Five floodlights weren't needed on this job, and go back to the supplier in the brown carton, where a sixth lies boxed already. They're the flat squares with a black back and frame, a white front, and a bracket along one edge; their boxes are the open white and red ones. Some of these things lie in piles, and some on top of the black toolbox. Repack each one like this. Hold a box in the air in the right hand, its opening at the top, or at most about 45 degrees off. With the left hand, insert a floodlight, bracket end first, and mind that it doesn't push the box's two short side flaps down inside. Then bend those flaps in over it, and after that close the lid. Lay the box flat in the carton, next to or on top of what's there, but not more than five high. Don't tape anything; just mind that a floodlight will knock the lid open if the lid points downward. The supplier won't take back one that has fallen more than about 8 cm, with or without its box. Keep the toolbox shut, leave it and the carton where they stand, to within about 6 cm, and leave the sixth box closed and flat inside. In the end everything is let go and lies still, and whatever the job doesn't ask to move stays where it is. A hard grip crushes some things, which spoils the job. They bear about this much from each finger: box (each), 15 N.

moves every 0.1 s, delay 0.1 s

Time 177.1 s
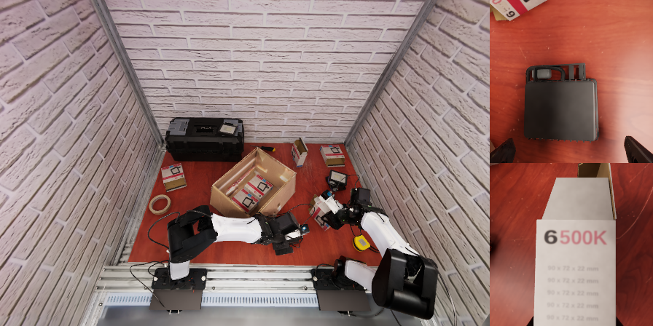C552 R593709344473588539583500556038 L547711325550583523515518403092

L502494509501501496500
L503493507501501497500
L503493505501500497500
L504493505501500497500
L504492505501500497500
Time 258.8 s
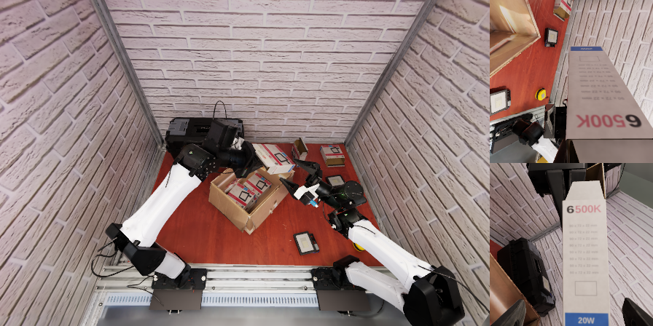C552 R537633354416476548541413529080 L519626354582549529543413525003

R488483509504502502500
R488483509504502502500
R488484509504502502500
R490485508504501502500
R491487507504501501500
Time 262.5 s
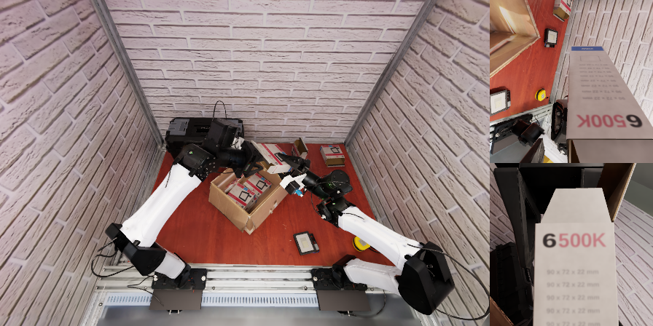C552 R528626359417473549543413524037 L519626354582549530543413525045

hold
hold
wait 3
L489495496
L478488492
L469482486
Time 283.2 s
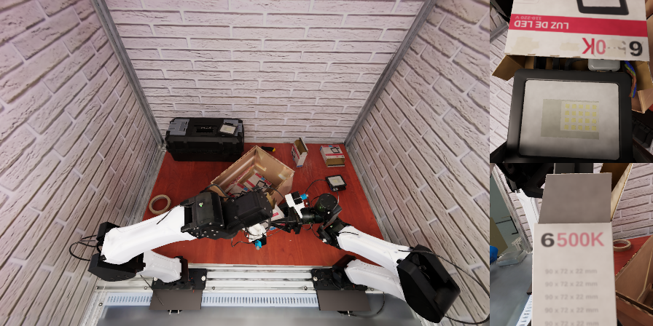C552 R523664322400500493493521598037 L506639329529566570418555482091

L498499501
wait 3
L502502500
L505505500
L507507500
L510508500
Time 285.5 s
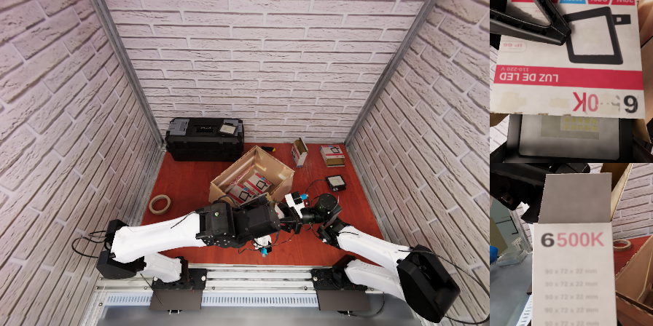C552 R523664322400500493493521598037 L511648327528565570418554483091

L506504501
L504502500
hold
hold
hold
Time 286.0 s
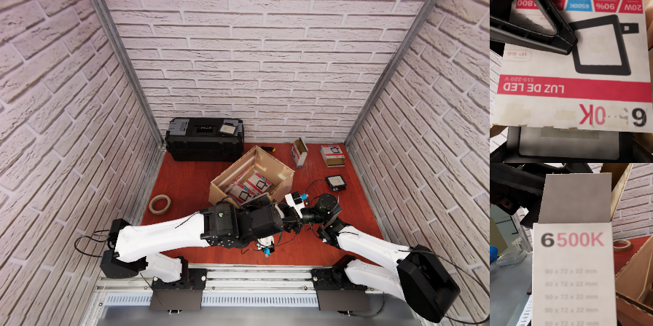C552 R523664322400500493493521598037 L513649327528565570418555482091

hold
hold
L499500500500500500514
hold
hold
hold
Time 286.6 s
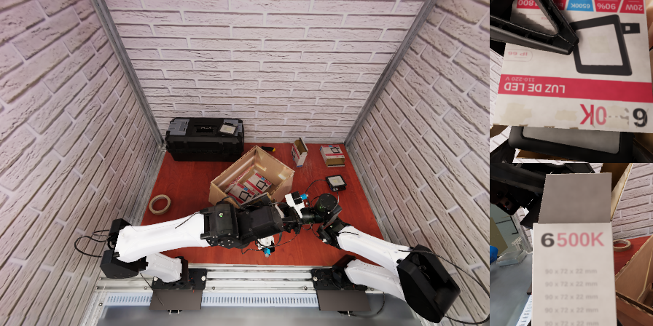C552 R523664322400500494494521598037 L513649328529565571419555482092

hold
L499502499
L499502499
L499502499
L499502499
L499502499
L495496499
L491489498
L487484498
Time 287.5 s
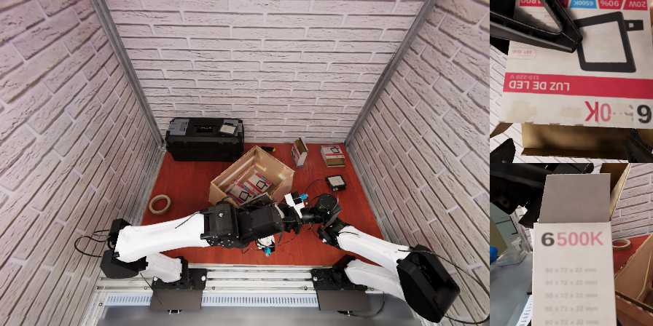C552 R523665322400500494494522597037 L512649327528565571418554482092

L484479497499501500500
L484485496498502501500
L485492495497503502500
L487499495497503503500
L489501495497504503500
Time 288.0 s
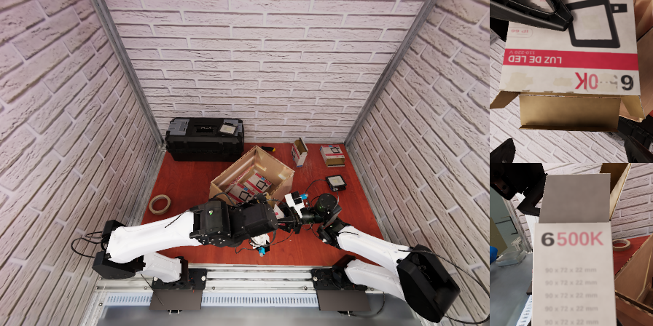C552 R523664322400500494494521598037 L508645326529567569418554482092

L490502495497504504500
L490503496497503504500
L492504498498502504500
L494503499498502503500
L495502499499502502500
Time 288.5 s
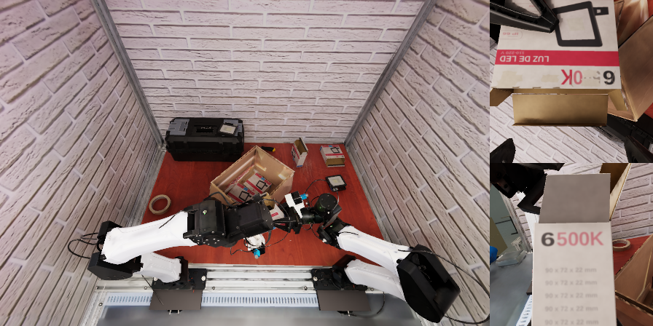C552 R523664322400500494494521598037 L506645325529568567417552483092

L496502499
L496502499
L497502500
L498501500
L498501500
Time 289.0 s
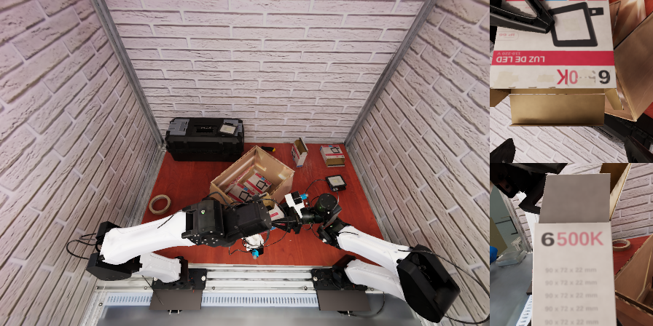C552 R523664322400500494494521598037 L505645325529569566416551484092

hold
hold
hold
hold
hold
L497505501500499500460
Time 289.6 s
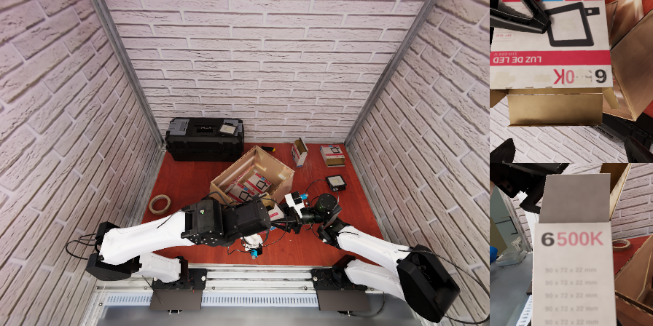C552 R523664322400500494494521598037 L505645325529569566415551484092

L493510502500499499460
L491513502500499498475
L493511503500500495500
L496509503500500494500
L498509503500500494500
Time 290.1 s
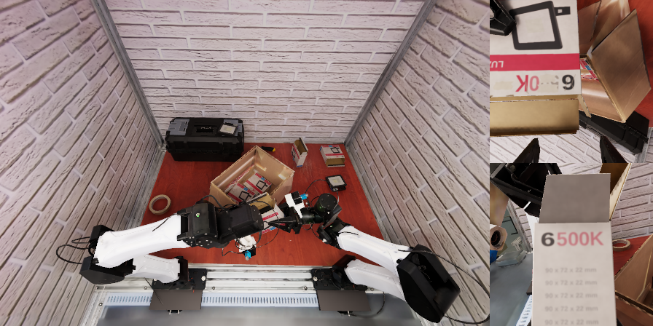C552 R523664322400500494494521598037 L499652325527570566415550482051

L504507501501501494500
L509505500501501495500
L514505500501501496500
L518507499501500496500
L519509498500500496500
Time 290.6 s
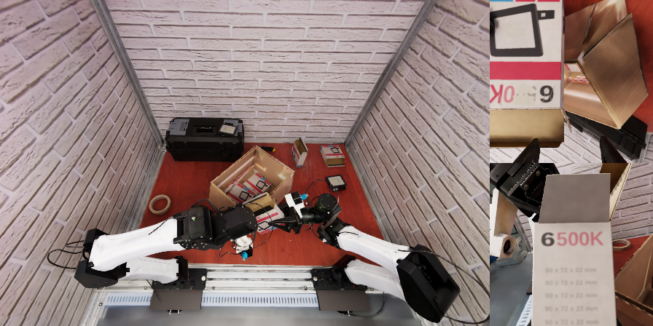C552 R523664322400500494494521598037 L499655326529570566416551482051

L519511498500500497500
L516506499501499496500
L512502500501499496500
L512494502501498496500
L514488504501498496500
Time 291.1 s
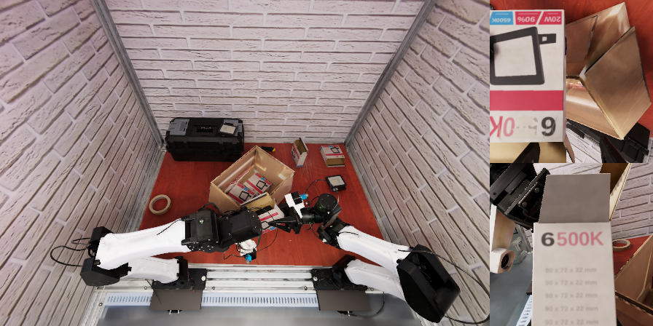C552 R523664322400500494494521598037 L502659325529570565416551483051

L516484505501498497500
L516479506501499496500
L515481505501499497500
L514486503
L514490503
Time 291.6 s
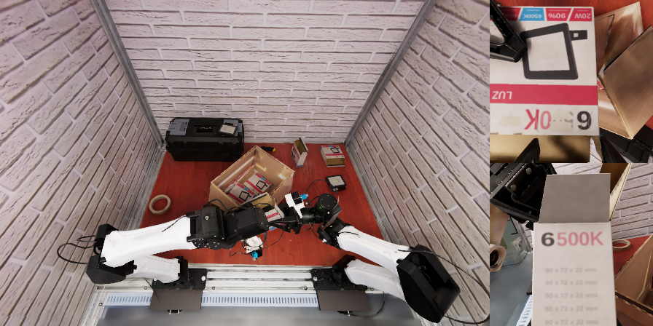C552 R523664322400500494494521598037 L507654326531569565417553483051

L513492503
L511492503
L509492502501499497500
L508492502501499496500
L509494502501499496500
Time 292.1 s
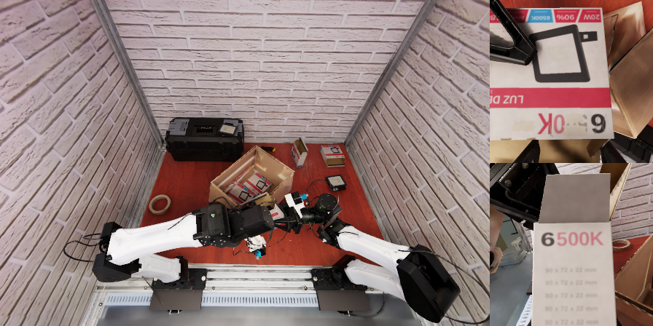C552 R523664322400500494494521598037 L508654326529570565416551483051

L510496501501499496500
L510498501501499496500
L511500501501499496500
L511500502501499497500
L510500502501499497500
L510500502501499497500
L509499501501499497500
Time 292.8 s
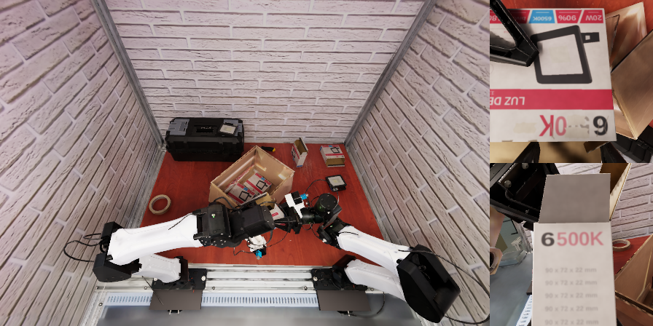C552 R523664322400500494494521598037 L508654326529570565416551483051

L509499501501499497500
L508500501
L507500502
L505499501
L502499500
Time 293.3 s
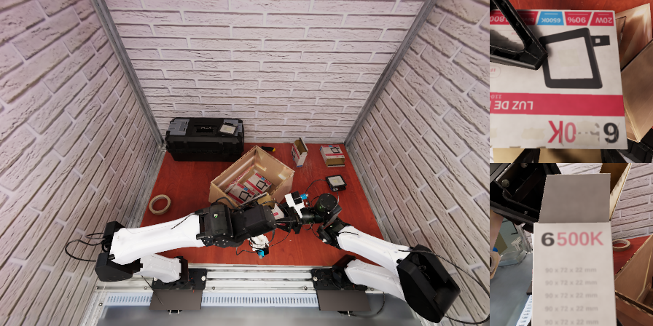C552 R523664322400500494494521598037 L510654327530569566417553482051

hold
hold
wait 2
L493487501501500501500
L487474503501500502500
L498466505
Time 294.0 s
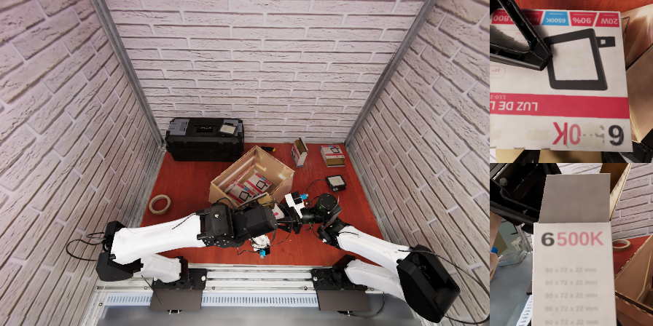C552 R523664322400500494494521598037 L510653327530569566418554482051

L511464507
L523473508500501505500
L526480509500501506500
L517489506500501506500
L506497502500501505500
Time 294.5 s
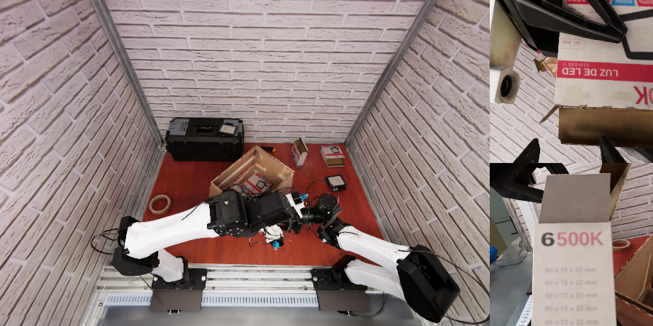C552 R523664322400500494494521598037 L521640330532568567419555482051

L499506499500501504500
L501509498500501503500
L504513499
L507514498
L507509499
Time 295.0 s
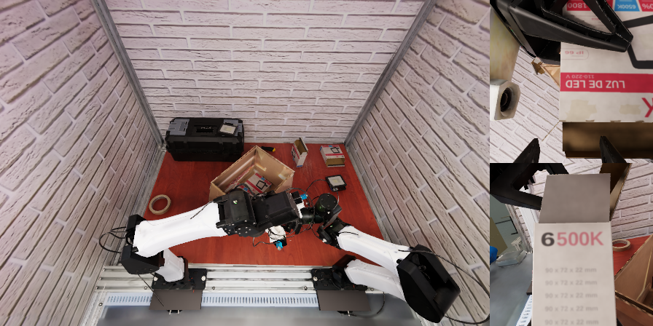C552 R523664322400500494494521598037 L521644329529569566416552482051

L505504500
L498502500
L491502500
L485503499
L481498498
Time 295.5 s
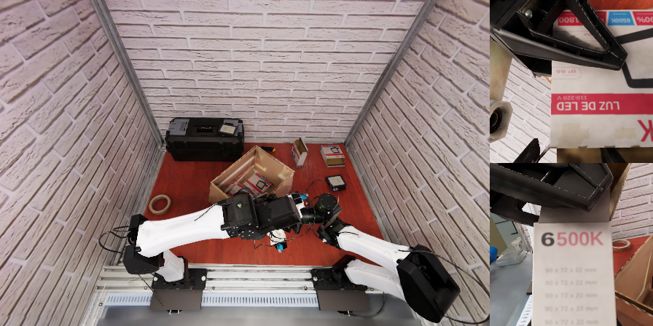C552 R523664322400500494494521598037 L521648329528570566416551482051

L481498498
L485500498
L489503499
L490504499
L493502500
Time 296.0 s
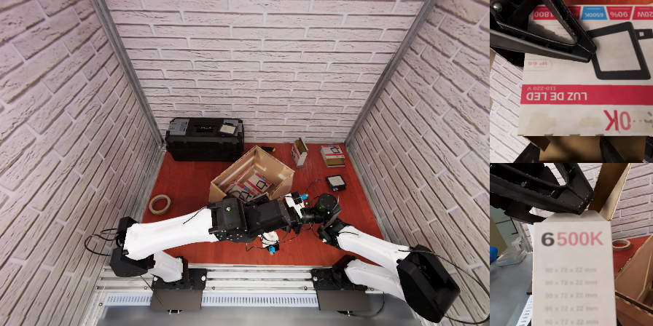C552 R523664322400500494494521598037 L516649328529569566416551483051

L495499500
L497497500
L499498500
L500499500
L501500500
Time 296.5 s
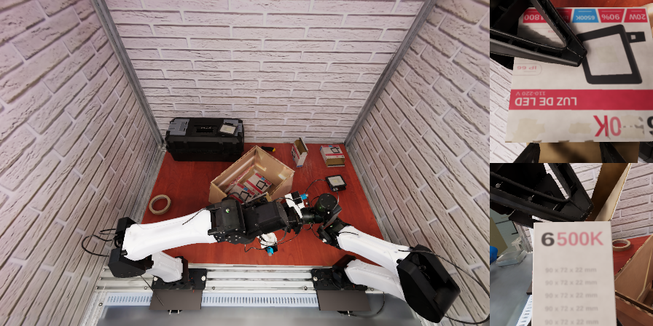C552 R523664322400500494494521598037 L516650328529569566416551483051

L502501500
hold
hold
hold
hold
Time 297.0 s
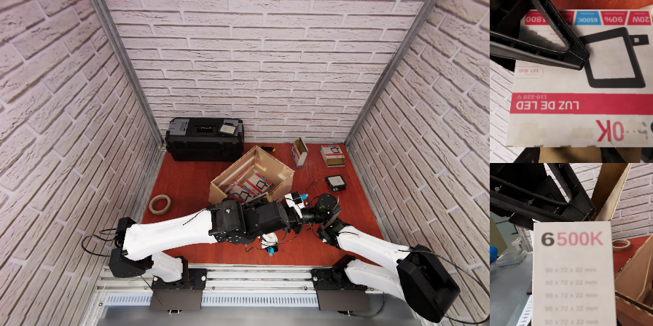C552 R523664322400500494494521598037 L516650328529569566416552483051

hold
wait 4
L492491498497502499500
L485483497494504499500
L479477496490507498527
L476474497487510497527
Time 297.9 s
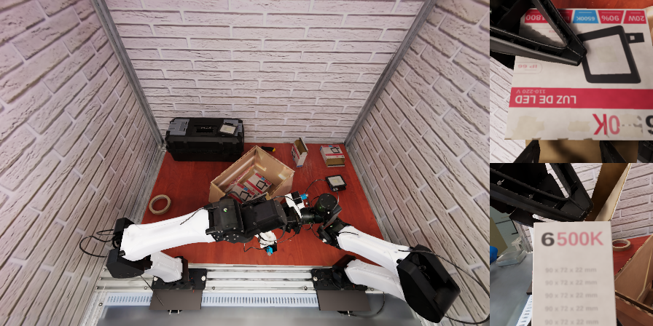C552 R523664322400500494494521598037 L514648328531571563417553481062

L478482500483514498516
L481492502480517499500
L490503510482517500500
L498509515485517500500
L506513518489516500500
